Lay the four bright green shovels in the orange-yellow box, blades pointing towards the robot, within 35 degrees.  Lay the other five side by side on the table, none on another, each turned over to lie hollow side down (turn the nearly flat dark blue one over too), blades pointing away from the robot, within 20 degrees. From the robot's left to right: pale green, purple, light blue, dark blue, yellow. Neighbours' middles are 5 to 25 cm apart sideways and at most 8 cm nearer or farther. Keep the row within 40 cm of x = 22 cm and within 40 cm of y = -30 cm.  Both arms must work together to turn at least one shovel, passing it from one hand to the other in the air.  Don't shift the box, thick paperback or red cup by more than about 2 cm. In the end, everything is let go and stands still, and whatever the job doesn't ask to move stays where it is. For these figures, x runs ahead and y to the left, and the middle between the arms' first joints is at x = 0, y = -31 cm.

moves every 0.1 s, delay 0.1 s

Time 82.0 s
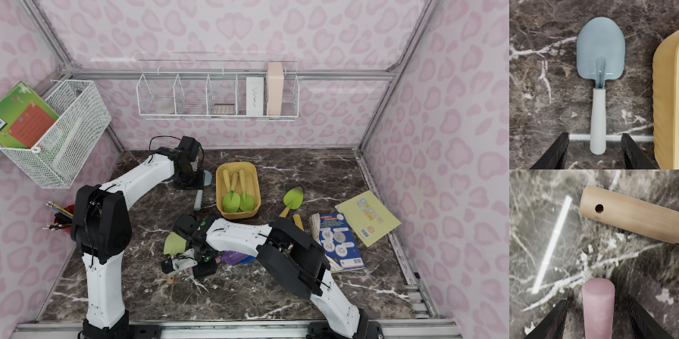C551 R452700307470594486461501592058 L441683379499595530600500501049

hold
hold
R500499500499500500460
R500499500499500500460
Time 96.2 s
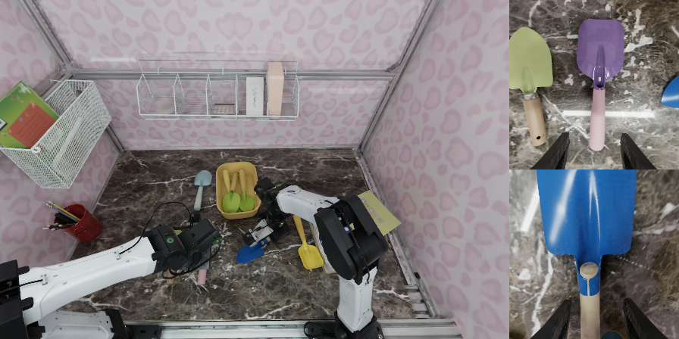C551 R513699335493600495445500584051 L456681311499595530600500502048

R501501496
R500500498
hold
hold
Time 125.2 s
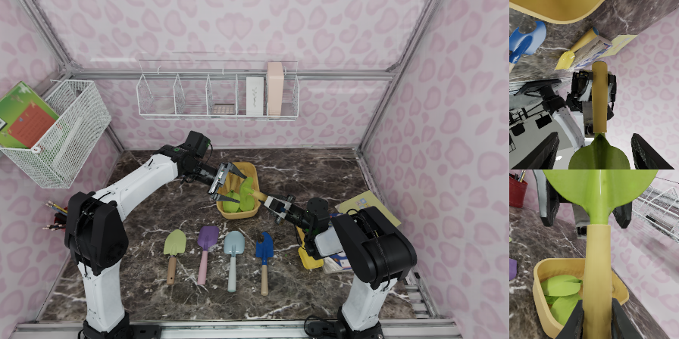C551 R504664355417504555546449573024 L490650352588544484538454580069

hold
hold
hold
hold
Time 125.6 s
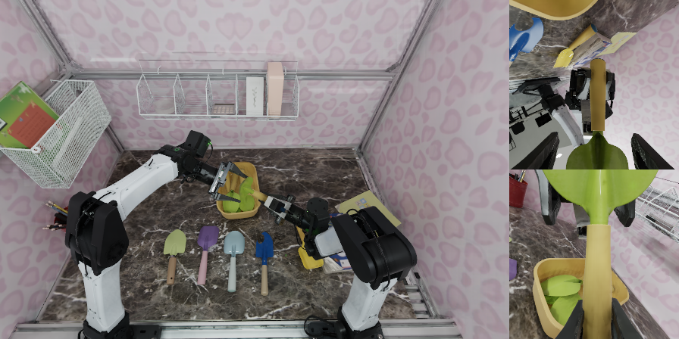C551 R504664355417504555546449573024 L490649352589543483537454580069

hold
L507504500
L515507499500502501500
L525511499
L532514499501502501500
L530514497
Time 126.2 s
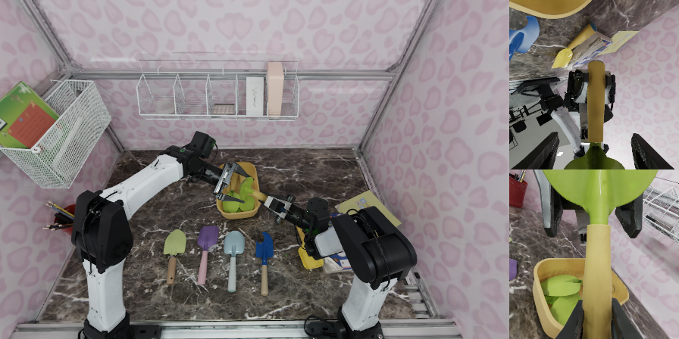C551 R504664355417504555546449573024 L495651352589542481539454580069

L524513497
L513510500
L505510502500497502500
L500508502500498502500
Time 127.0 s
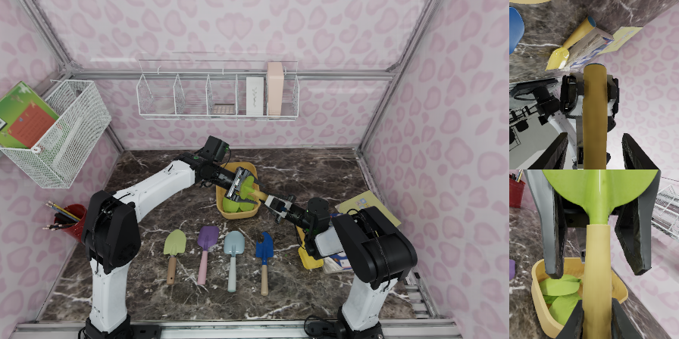C551 R504663356417503556547450572024 L503654351589542481539453579040

R498503499 L499504499500500501471
R498502499 L499503498499500501480
R499502499 L500503498499500501481
R499502500 L499503498499500501481
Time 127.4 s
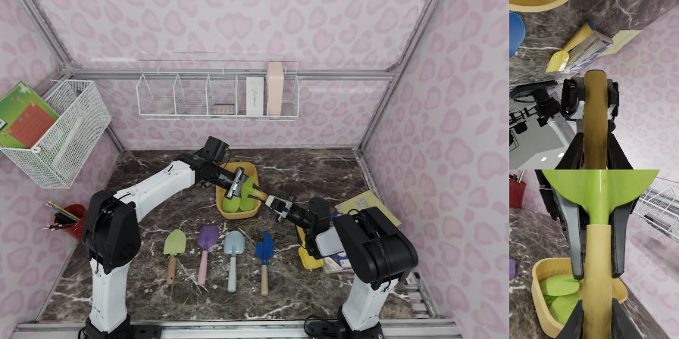C551 R504663355417504556547450573024 L503654351589543482539453579020

R499502500 L499502498499500501481
R499501500 L499502498
L499502498
L499502498
L500501498
L500501498
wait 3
R499500500500500500538
R499500500500500500538
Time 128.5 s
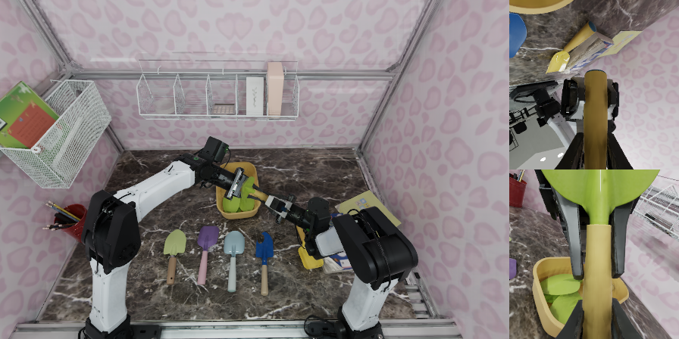C551 R504664355417504556547450573029 L503655351588543482539454580020

R500499500500500500532
R502500501 L501495503502500498490
R502500501 L500494505503500497490
R502500501 L500493505503500497490
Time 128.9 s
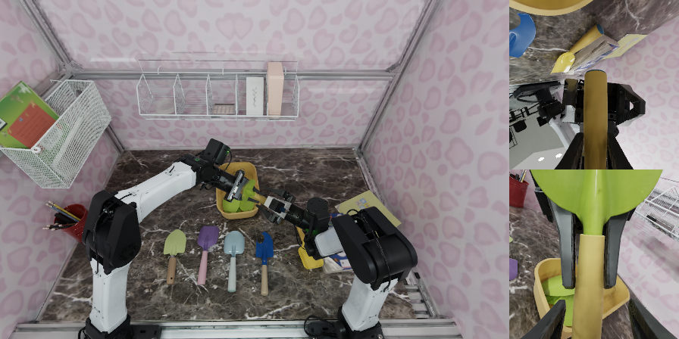C551 R503664355417504555546450573061 L503657350587545480541457581020

R502500501 L501494505503500497490
R508500496 L495491504503501497490
R514500491 L489488505502501498490
R531506480491503500494 L476493515511499506490
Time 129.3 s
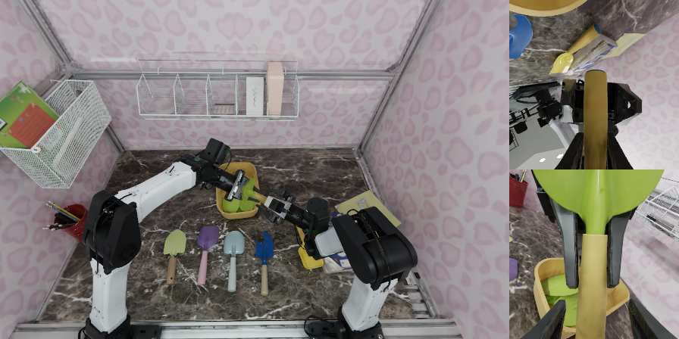C551 R505665355417505556547450573061 L502656350587545481540455579020

R543509472483505501494 L465496524519498513490
R543513470467512502494 L464506535533498524490
R536522472452517502500 L467516541542499534490
R529529475442522501500 L472520542545501539490
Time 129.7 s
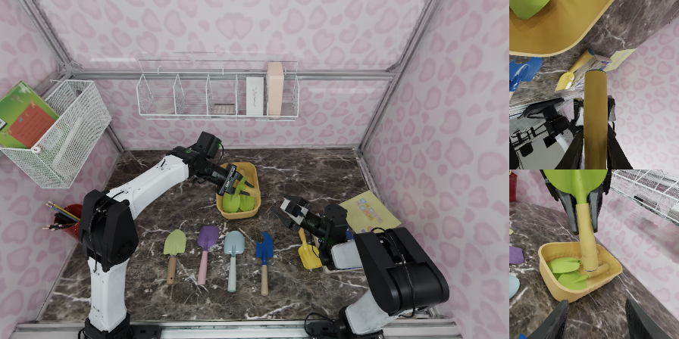C551 R518663349424512563555460574055 L494657358581558493545446571020

R528539476435526499500 L475520543545503541490
R529544478432529495500 L477519543543505542490
R532543475432531492500 L476520546542505544490
R533538469433532487500 L475522548540505545490
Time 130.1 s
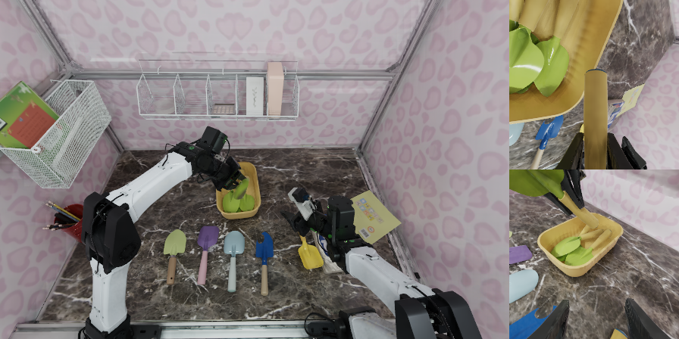C551 R525665346439543566571494570054 L489662369556580521568441543020

R535535464435532484500 L475521549539504547490
R536532461438531478495 L475517551538504548490
R538532458440530474495 L476511552537503548490
R534525462448526473500 L481509546532502543490
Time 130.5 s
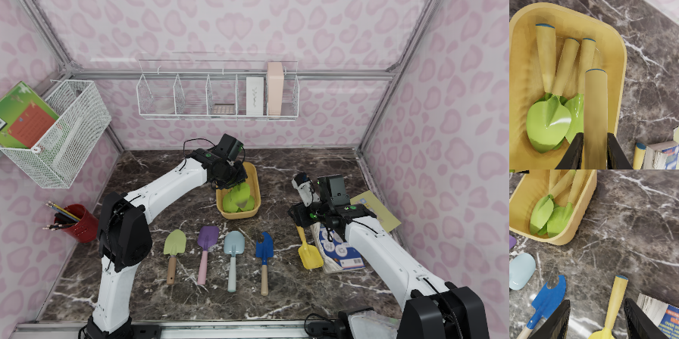C551 R533670344469585542591514540050 L484672380518585549594470518020

R530515469456521473500 L485509539526501537490
R522509476468515479500 L489505530519499527490
R515506481477510484500 L492501524515499519490
R511504480485506490500 L494493518511498511490
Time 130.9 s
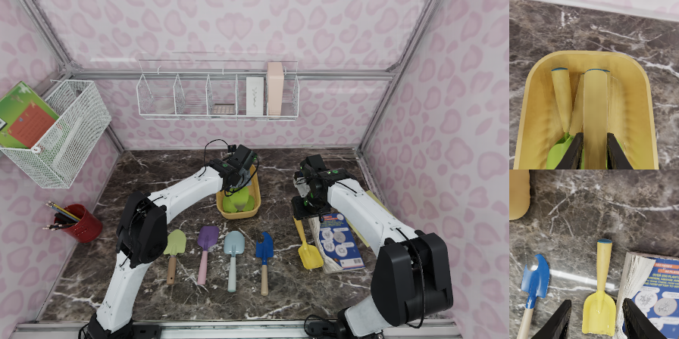C551 R538673343491598518597505522050 L482678386498579561599494511020

R507502482490504494500 L495489514509498506490
R505500485493502497500 L497490511507497504490
R503499488494502498500 L498491509506497503490
R502499489495501498500 L498492508505497503490
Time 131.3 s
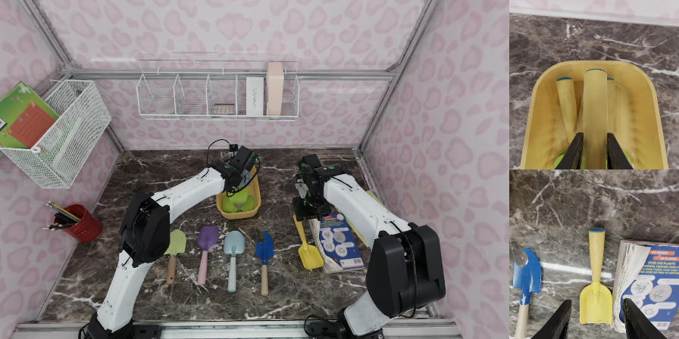C551 R540673341497599512598501519050 L481678388494576564599499511020

R501499490495501499500 L499493508505498502490
R500499492496501499500 L499495506504498502490
R500500495 L499499503
R500500497
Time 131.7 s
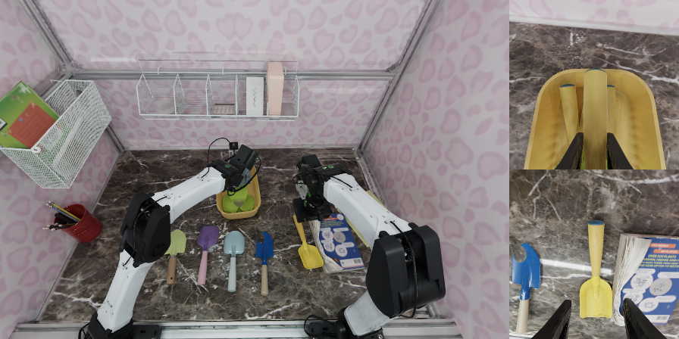C551 R540673339498600508598500518050 L480676390491573567599501513020

hold
hold
hold
hold
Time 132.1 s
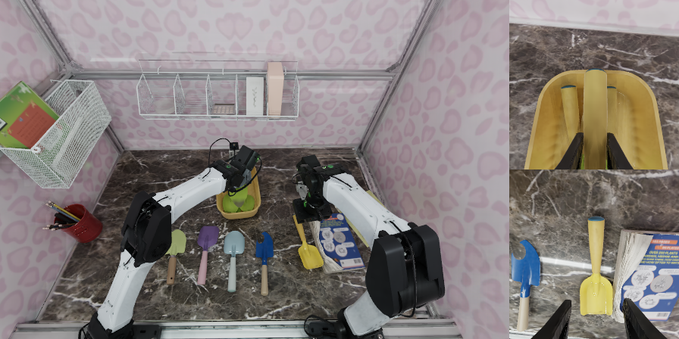C551 R540673338499600507598500518050 L480676390490573568599501513020

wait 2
R499505507
R498509512
R495520529502500501500
R492528543505499501500
R492535545506499502500 L500506501499501499490
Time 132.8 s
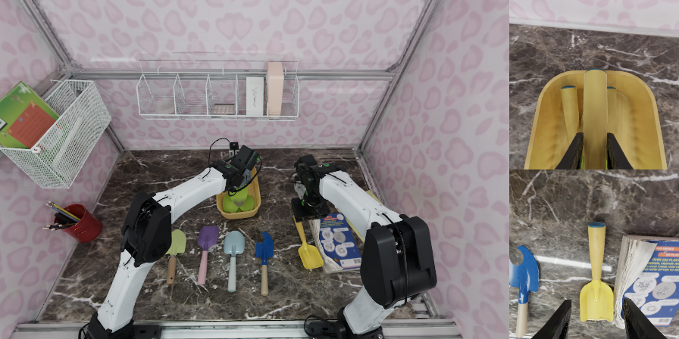C551 R539679343499600505598500518050 L480676390490573568599501513020

R492538540507499502500 L500512502
R496535525506499502500 L500523503499502499490
R499532514505499501500 L501536503
R502530504 L500542500498503500490
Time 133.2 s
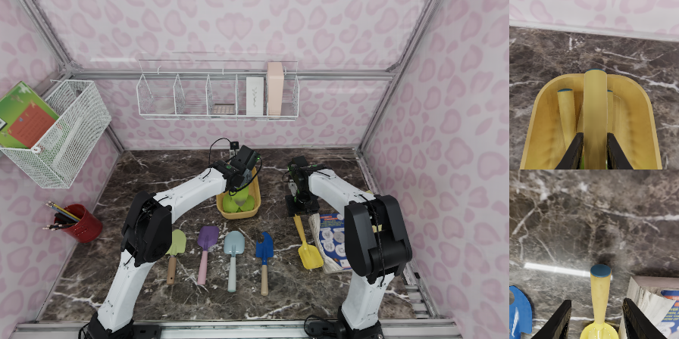C551 R536690352498600509598500518050 L481678392492571570599499513020

R503530500500499500500 L498541499497502500490
R503527498 L497532497497502500490
R504524496498499500500 L497522499
R504517495 L497514499
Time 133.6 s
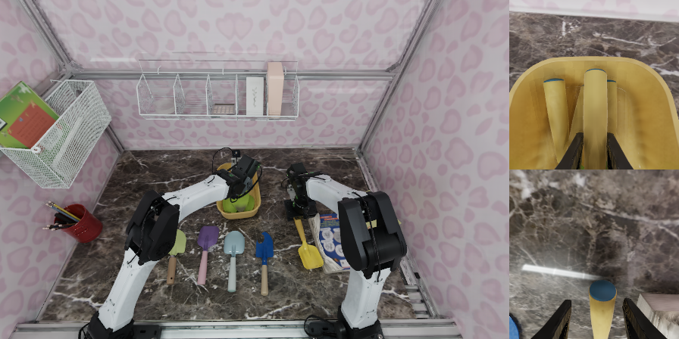C551 R537696352498600509598500518050 L482687391492572569599500511020

R503511497 L496512498
R503507497 L495511498
R504506496 L494512497497500501490
R504506496 L494512496497500502490
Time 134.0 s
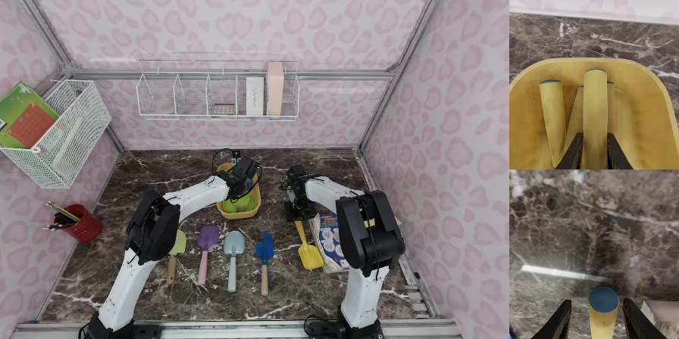C551 R536698352498600509598500518050 L482687392493571570599499511020

R504506496 L494512496496500502490
R503506496 L494511497497500501490
R502504497 L495509497497500501490
R500502499 L497506497
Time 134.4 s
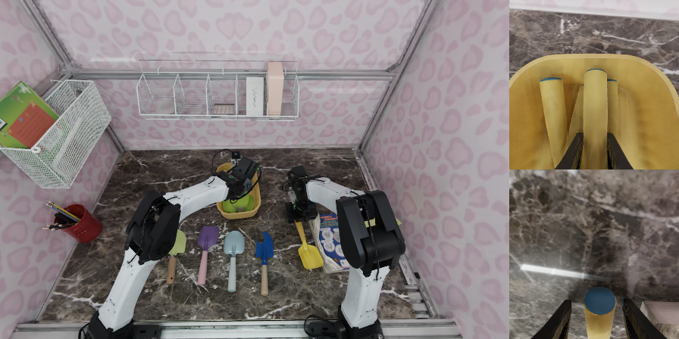C551 R538699351498600508598500518050 L481689391492573568599500511020

L500502499
hold
hold
hold
R500500500500500500460 L501499499500501500521
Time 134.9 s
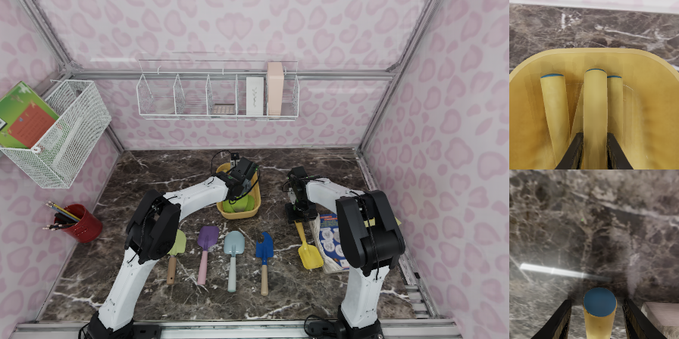C551 R538700351499600508598500519050 L480691391492573567599500511020

R500500500500500500460 L501499500500501500521
R500500500500500500468 L501499500500500500518
R500500500500501500476
R500500500500501500476
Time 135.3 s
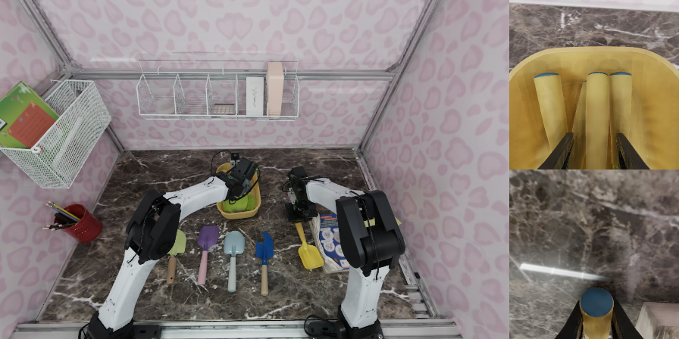C551 R538700351499600508598500519025 L480691391492574567599501511040

R500500500500500500476
R497492500 L501490501501500500506
R493485500 L501482501501500500506
R484463499502500501490 L502459497500500498516
R476443500504499502490 L503436494499500496514
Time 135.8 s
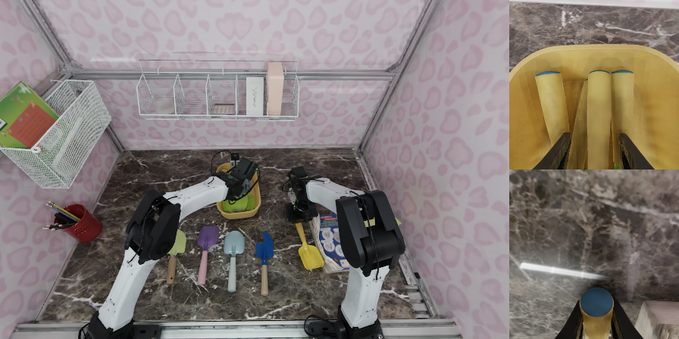C551 R538699350499600507598500519025 L480690390491575566599502511048

R465424501520492511490 L509427473487501481511
R458412501535486519490 L515422452475502466500
R459410496547481525490 L518423434464500454500
R458414499554476527490 L520427427457497449500
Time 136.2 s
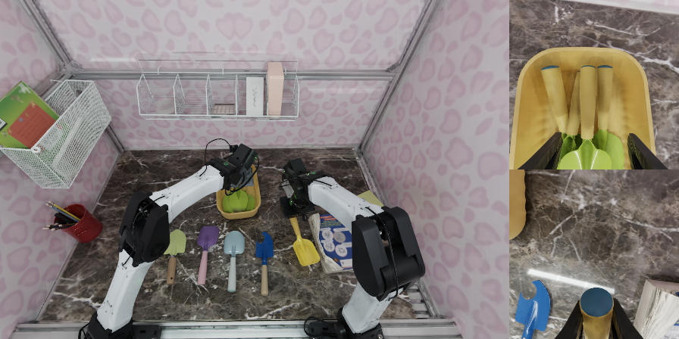C551 R529681349488596524596505527025 L484676384506584555599487509061

R459420500556474525490 L519434428453496450500
R459420499558474523490 L521438427451496452500
R460416496560474521490 L522437428451497454506
R462411492562475520490 L521430430452497455506
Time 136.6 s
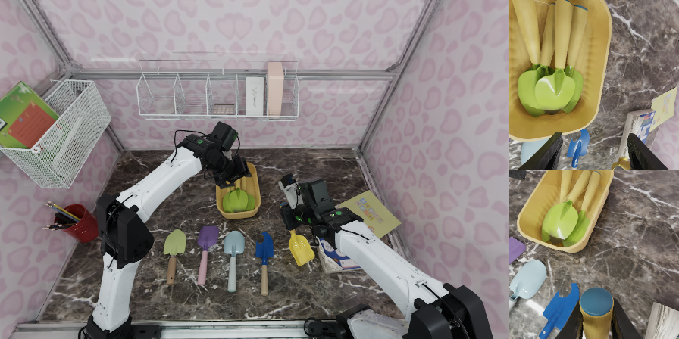C551 R521664343459570558586508551025 L488660368545587520583451527063

R464407490563476519490 L519423433453498456505
R466405485565477518490 L517417436453499456500
R468404481566479518490 L512427443459500463500
R471403475568480518490 L507440449463502470500
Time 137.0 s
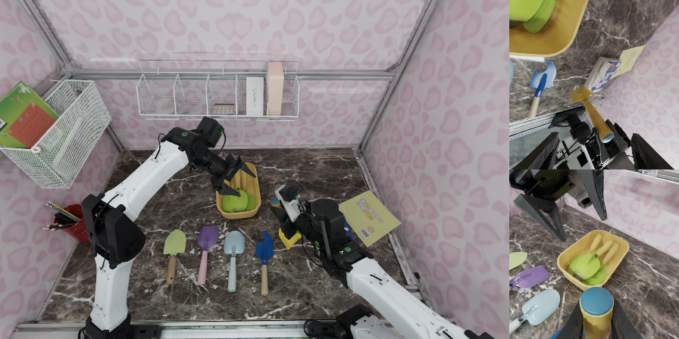C551 R511648339434524572571486569025 L493643351578561485557442558068

R475410475563483516490 L504455461473502479500
R479419475557486515490 L501465471481502484500
R485436479544490512490 L499471479489501489500
R490450482533493509490 L498472486494501491500
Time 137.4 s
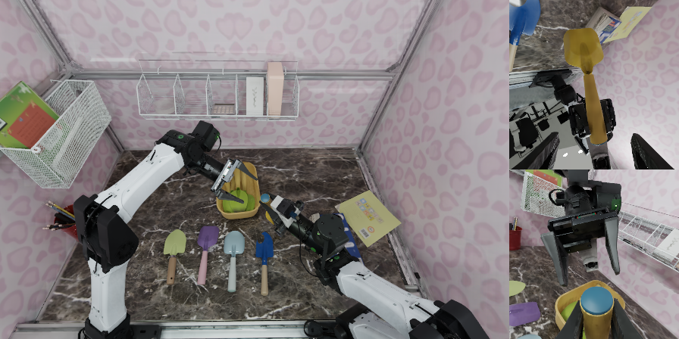C551 R503635336423487563562462569025 L495638343585545472550450571068

R496459484523496508490 L498473490498501493500
R499468486516497506490 L497475491499501494500
R500474488512498505490 L497476492500500495500
R500480490509499504490 L497476492500500495500
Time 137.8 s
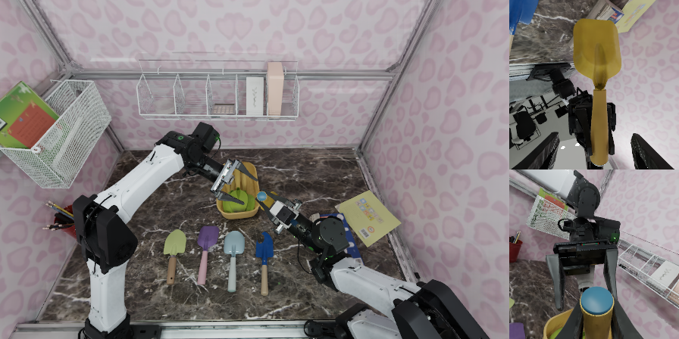C551 R501629334422476557561455565025 L495637342586542470549451572068

R500482492508499504490 L497478493501500495500
R500484492507499503490 L498484495501500496500
R501487494505499503490 L499494497
R501491496503500502490 L500503500
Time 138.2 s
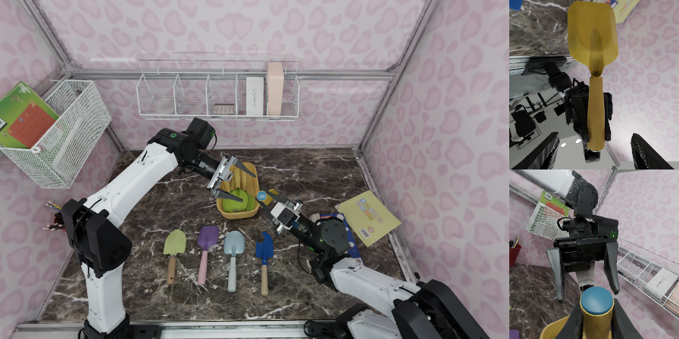C551 R501627333422473556562454564025 L494630341587539471547447571068

R501493497 L501507502
R501496498 L501507502
R501498500 L501506502
L501506502
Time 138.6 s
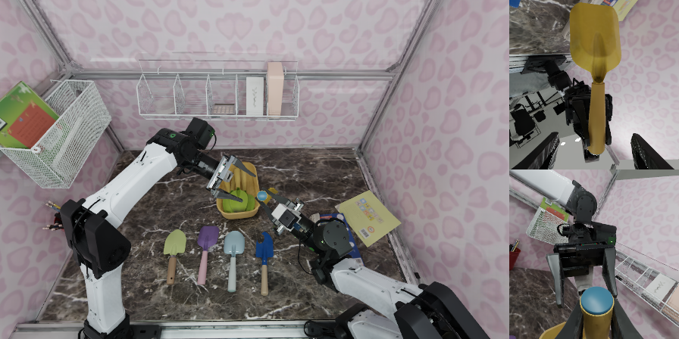C551 R501624332422470555562453563025 L494630340588538471547447571068

R500502501 L500504501
R501502501 L500503501
R501502501 L500503501
R501502502 L500503501
R501502502 L500503501
R500502502 L500503501
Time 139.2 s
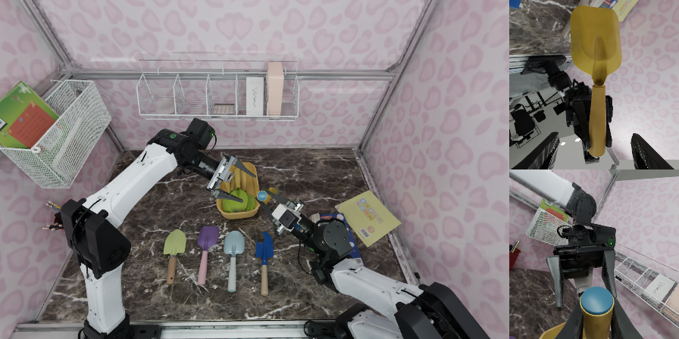C551 R501624332422470555562453563025 L494630341588538471547447571068

R500502501 L500503501
R500502501 L500503501
L500503501
L500503501
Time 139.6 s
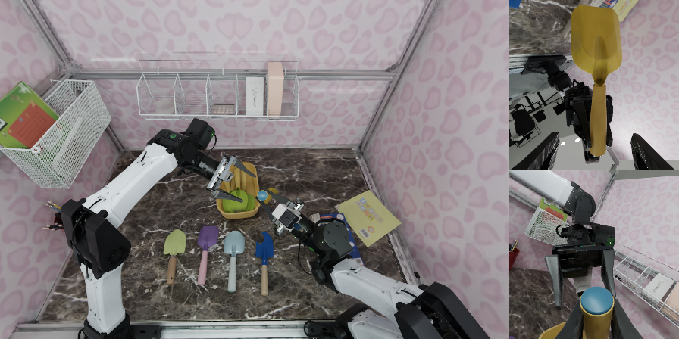C551 R502624332422470555563453562025 L494630341588538471547447571068

L500503501
L500502501
L500503501
L500502501
L500502501
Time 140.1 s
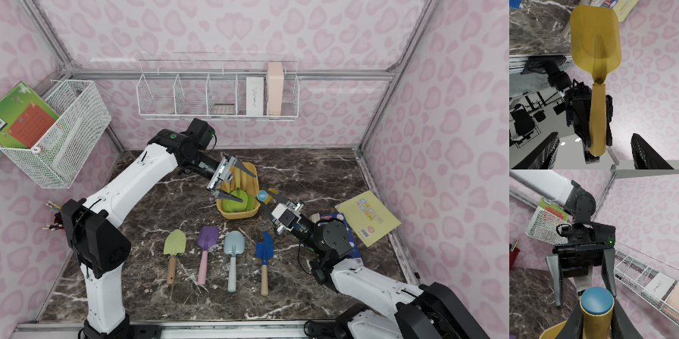C551 R501625332422470555562453563025 L494631341588538471547448571068

hold
hold
hold
hold
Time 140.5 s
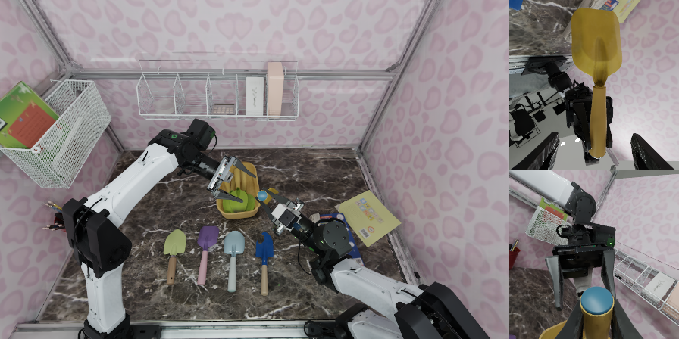C551 R501625332422470555562453563025 L494631341587539471547448571068

L505501499
L511503498
L520506498
L527508498502500500500
L531507496
L530507497503499499500
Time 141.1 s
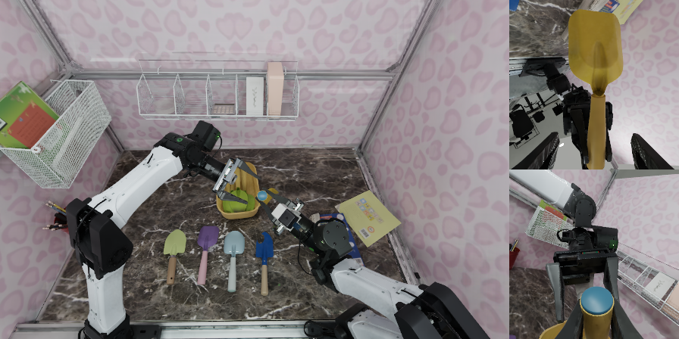C551 R501625332422470555562453563025 L500634340587540471547449571068

L524507496502499499500
L519506494501500499500
L513500496
L508495497503500498500
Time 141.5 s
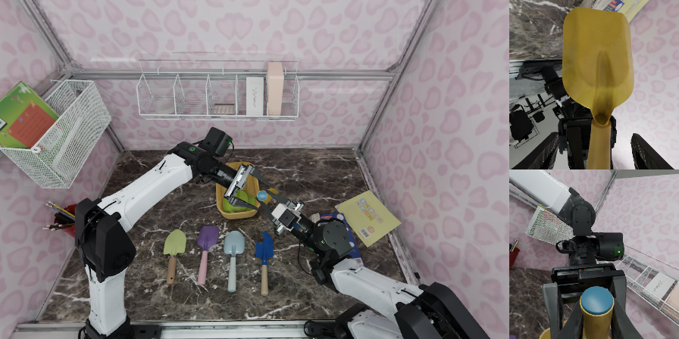C551 R501625332422470555562453563025 L506638338587540470548450572068

L505494499503500498500
L504495498
L503493497502501498460
L503493497502501498460
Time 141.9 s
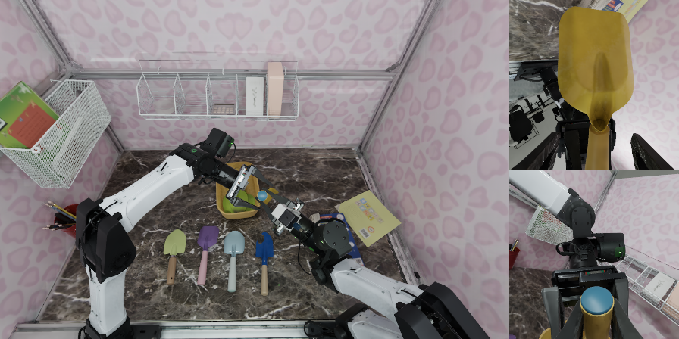C551 R501625332422470555562453563025 L506638339587540471547450572050

L503494497502501499460
L502494497502501499471
L501495497501500499480
L501495497501500499482
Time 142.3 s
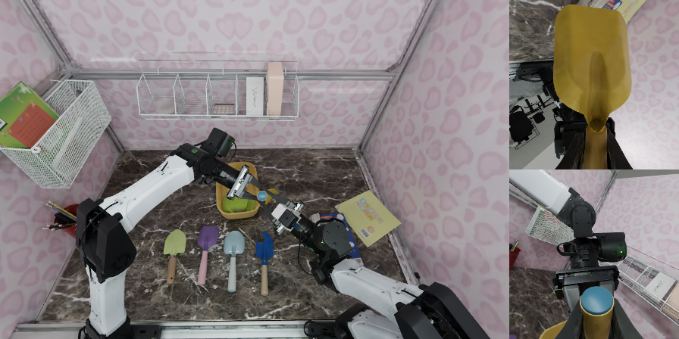C551 R501625332422470555562453563025 L507638339587540471547449572020

L501495498501500499482
L501494498501500499482
L501494498
L500494498
L500495498
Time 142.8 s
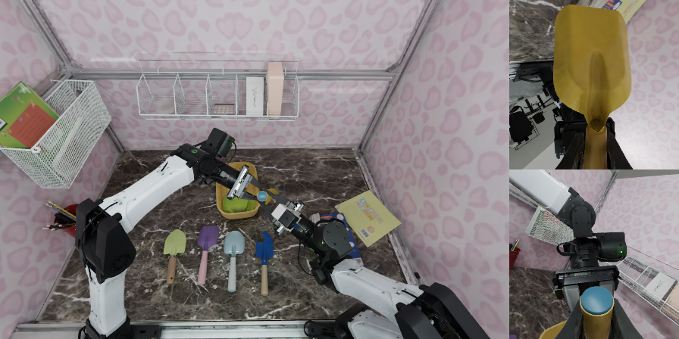C551 R501625332422470555562453563025 L507638339587540471547449572020

L500496498
L500497499
R500501502 L501497499
R500501502 L501497499
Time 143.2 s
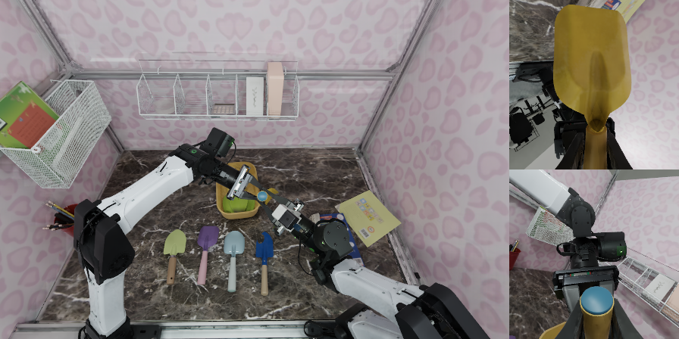C551 R501624332422470555562453562025 L507638339587540472547448572020

R500501502 L501497499
R500501502 L500497499
R500501502 L500497499
R500501502 L500498499
R500501502 L500498499
L500498499
L500498499
L500498499
R500501501500500500538 L500498499
R500501501500500500538 L500498499
R499501501500500500531
R499497498 L498502503
R500495497 L497505506
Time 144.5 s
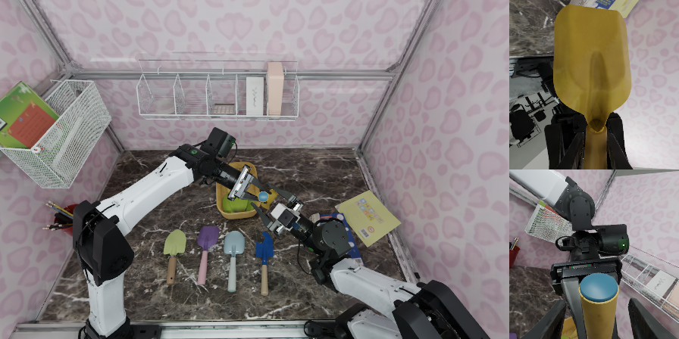C551 R501626333422471556562453563061 L508635336588538470547448571020

R500495498 L497506506
R500495498 L498506505
R506498493 L498506505
R512501489501498500500 L498506505
R526506479499499500500 L499506504
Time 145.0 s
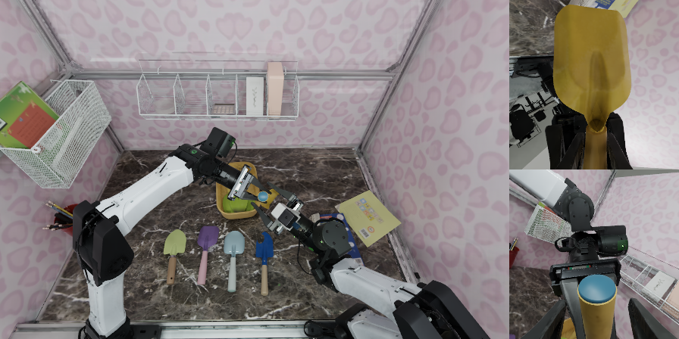C551 R502624332423470556563453562061 L508635337588538470547448571020

R538513471494499500500 L499505503
R533512479480502500500 L494502504
R522509493466505500500 L487498505
R513507508451509499500 L485510503506500511490
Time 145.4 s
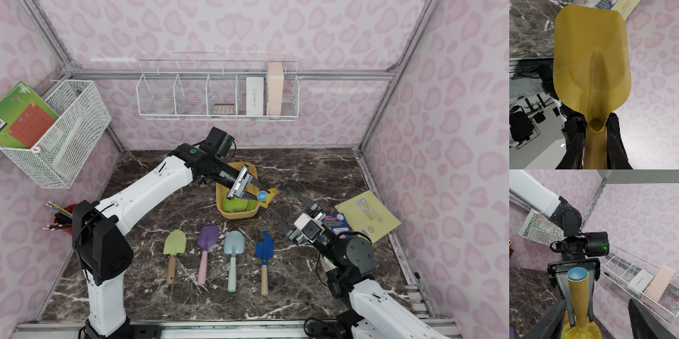C551 R514620325426468559567455559061 L507636338587539471547448571020

R513511520439515497500 L486523499512501521490
R515510523433521493500 L502547487521504533490
R520506519430525490500 L515569478526506542490
R521495514437526488500 L528581469531510546490
